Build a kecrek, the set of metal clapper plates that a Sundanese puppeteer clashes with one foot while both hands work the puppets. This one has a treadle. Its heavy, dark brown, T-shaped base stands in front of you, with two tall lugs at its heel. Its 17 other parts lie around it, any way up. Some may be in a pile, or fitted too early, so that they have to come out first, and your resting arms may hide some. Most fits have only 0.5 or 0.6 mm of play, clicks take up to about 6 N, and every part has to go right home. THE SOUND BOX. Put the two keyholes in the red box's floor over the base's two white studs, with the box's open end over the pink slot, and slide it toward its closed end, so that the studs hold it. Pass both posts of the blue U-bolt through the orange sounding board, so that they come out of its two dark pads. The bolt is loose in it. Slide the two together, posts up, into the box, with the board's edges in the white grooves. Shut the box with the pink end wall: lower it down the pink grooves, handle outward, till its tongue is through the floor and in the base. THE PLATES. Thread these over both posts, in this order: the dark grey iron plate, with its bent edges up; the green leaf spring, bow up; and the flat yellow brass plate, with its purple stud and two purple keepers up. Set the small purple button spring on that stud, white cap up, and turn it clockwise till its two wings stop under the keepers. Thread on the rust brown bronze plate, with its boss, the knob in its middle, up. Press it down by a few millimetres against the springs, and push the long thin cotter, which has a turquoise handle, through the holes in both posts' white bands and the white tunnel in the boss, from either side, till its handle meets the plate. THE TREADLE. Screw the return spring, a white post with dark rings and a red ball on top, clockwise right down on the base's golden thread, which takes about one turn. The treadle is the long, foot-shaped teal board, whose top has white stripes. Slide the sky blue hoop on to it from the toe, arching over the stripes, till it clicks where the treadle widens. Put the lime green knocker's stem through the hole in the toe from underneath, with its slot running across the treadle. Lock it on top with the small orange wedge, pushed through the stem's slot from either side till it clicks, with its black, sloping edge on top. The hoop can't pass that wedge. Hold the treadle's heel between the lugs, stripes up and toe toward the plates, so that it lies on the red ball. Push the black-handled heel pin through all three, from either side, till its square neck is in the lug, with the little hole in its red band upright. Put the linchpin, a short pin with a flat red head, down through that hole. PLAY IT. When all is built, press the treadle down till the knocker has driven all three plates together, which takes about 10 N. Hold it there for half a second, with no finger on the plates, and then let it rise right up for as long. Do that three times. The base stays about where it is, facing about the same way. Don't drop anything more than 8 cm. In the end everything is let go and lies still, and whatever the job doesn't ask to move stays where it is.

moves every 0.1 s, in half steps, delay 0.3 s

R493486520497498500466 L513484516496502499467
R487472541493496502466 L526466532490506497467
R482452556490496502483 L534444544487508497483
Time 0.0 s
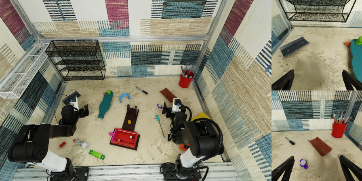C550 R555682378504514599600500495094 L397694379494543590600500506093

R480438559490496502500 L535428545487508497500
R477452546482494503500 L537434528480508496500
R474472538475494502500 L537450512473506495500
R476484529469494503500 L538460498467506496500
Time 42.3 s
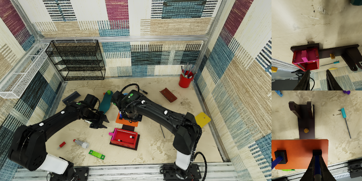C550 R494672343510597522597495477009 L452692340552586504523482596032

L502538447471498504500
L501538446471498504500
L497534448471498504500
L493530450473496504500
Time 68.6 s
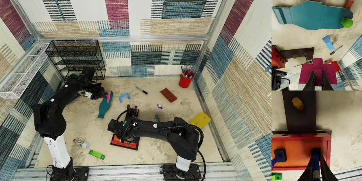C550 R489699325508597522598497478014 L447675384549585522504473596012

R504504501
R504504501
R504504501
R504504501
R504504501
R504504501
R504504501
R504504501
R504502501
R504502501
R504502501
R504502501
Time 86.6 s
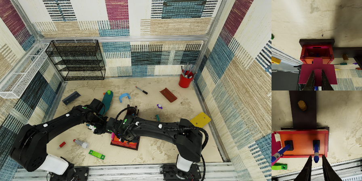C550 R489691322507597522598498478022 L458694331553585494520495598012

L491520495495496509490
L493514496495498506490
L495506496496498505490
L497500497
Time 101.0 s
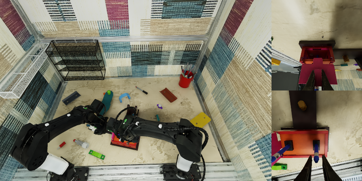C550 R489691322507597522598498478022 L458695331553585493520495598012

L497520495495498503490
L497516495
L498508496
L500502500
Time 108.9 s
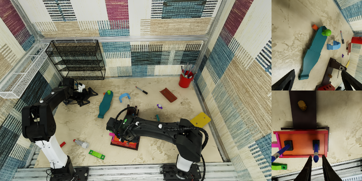C550 R489691322507597522598498478022 L421688389560570539569430520090

hold
hold
hold
hold
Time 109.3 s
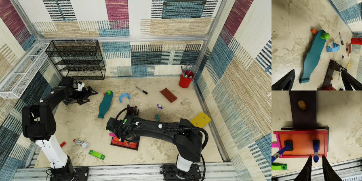C550 R489691322507597522598498478022 L420687392559569541570430517090

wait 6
L485508521509504508500
L466518544521508515500
L463518547524508518500
L450522554529508524500
L444520560534510531500
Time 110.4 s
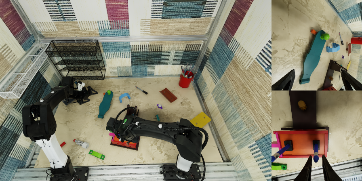C550 R489691322507597522598498478022 L419687393559569541571431515090

L451514556531508528500
L443520556531510534500
L434522557533512538500
L446516546527510533500
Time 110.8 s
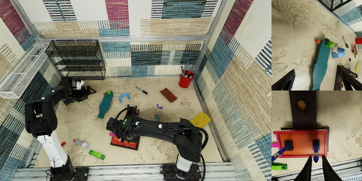C550 R489691322507597522598498478022 L413692401556568547576436503090

L439520545527510536500
L436522546528512541500
L428526549528516547500
L422530547527518551500
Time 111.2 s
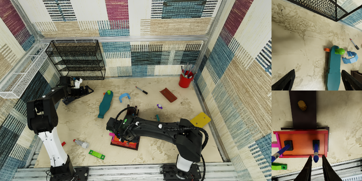C550 R489691322507597522598498478022 L406695408550569552584446490090

L422530534523522553500
L427528525521526556500
L434526510514528556500
L442526498509530555500
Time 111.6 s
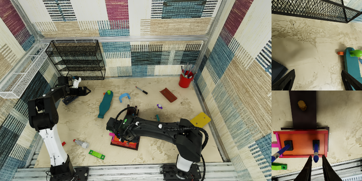C550 R489691322507597522598498478022 L396700414542571557591464477090

L453526482499534551500
L460528467490536549500
L466526456486538545500
L471524447480540543500
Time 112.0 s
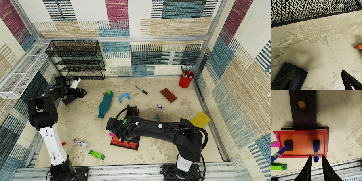C550 R489691322507597522598498478022 L388703416533575557592489461090

L467524452476540538500
L464520462476538535500
L459524484478526523500
L461528496481516513500
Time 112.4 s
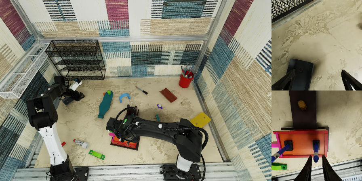C550 R489691322507597522598498478022 L384704412528583548583505444090

L474528494482508506500
L478526492485504503500
L482520493486500501500
L480516502489500501500
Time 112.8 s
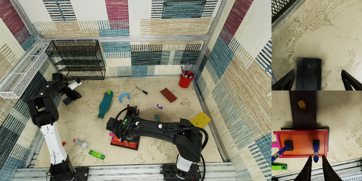C550 R489691322507597522598498478022 L378705414525588541573510433090

L482516500490498499500
L485518496490498499500
L488518493488498498500
L490516497488498498500
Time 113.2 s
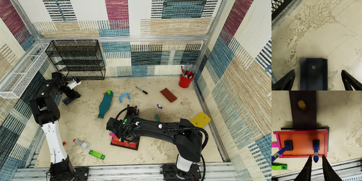C550 R489691322507597522598498478022 L375706417525589538572509431090

L488514498491498498500
L490516494491498498500
L493516489490498497500
L496514489491498498500
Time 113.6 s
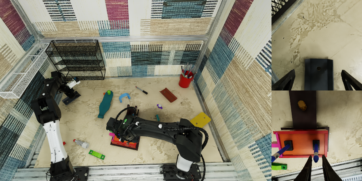C550 R489691322507597522598498478022 L373707419525589537572508431090

L500512487491500498500
L502512486491500498500
L500510487493500499500
L500512487494498498500
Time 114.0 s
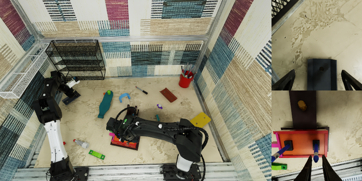C550 R489691322507597522598498478022 L372707420525590536573507432090

L501512490
L501510490
L501508493
L499506494
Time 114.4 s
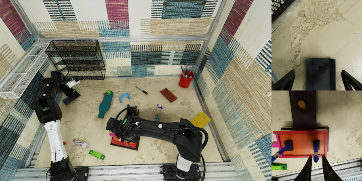C550 R489691322507597522598498478022 L372707419526590535572506431090

hold
hold
hold
hold
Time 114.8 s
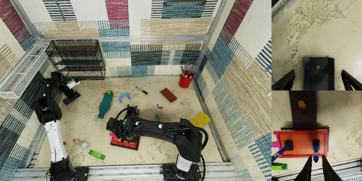C550 R489691322507597522598498478022 L372709418526590534573505431090

hold
L500508500498500499500
L500516500
L500522500497500497500
L500522500
L500524500497500497500
L500520503498500496500
L500518503498500496500
L502518504
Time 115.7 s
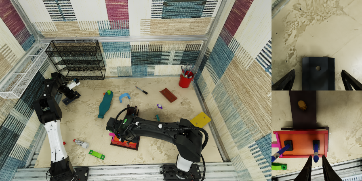C550 R489691322507597522598498478022 L372711417527591532573503431090

L501508506
L501498508
L501498508
L504498508
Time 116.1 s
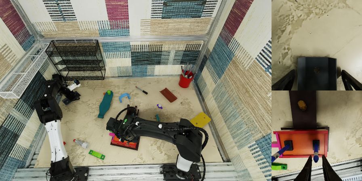C550 R489691322507597522598498478022 L372715417528591530573500432090

L502498510503500497460
L501498508503500497460
L502498507503500497460
L502498504501500498460
L503498503501500498460
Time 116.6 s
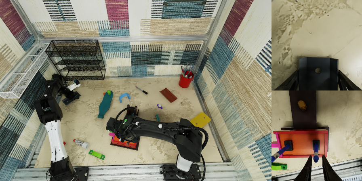C550 R489691322507597522598498478022 L371715417528591530573500432072

L503498503
L503498503
L503498503
L503498503
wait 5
R502482504496498515500 L506476502505500504490
R501466508490496528500 L510454501509502508490
R499446510487492544500 L522454490508502509490
R494430508488486552500 L530454476508500509490
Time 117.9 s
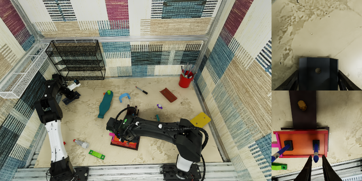C550 R489691322507597522598498478022 L371714417528591531573500432072

R490428499491478555500 L543450471509500511490
R488432495491474555500 L548446470511500512490
R494438492489472554500 L548440470514500514490
R496438492491470555500 L548438470516498516490
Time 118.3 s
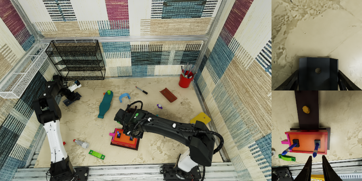C550 R491683325489598517596515478022 L375715413529591530573499432072

R504450485488470552500 L547438466517496517490
R511458481483472548500 L545440465517496517490
R505468478485474540500 L529446475517496517490
R502480476480478533500 L534448481516500516490
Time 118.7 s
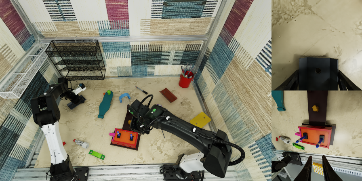C550 R493676326468594511592534482022 L386713406530591529572498430072

R504490470477482528500 L543452486513504516490
R510494469473484527500 L556452479511508515490
R506494474479488522500 L541456485510506513490
R503494474478490520500 L543452486510508513490
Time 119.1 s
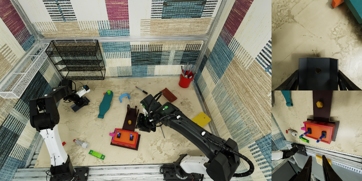C550 R498672326450587500585549483022 L397709399530590531570501429072

R502496476476492519500 L546450489510508513490
R506500477472494521500 L555450484508512512490
R504500483477494518500 L540454486508508512490
R501502483476494519500 L547454482507510511490
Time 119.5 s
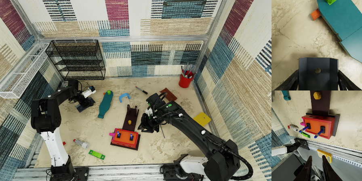C550 R501672324444582490582553477022 L408707396532590530565502424072

R500500487474496522500 L550456474504510511490
R502502488471498525500 L558456468502514510490
R501500490476498522500 L540458474504510511490
R496498492478498523500 L544458469504512511490
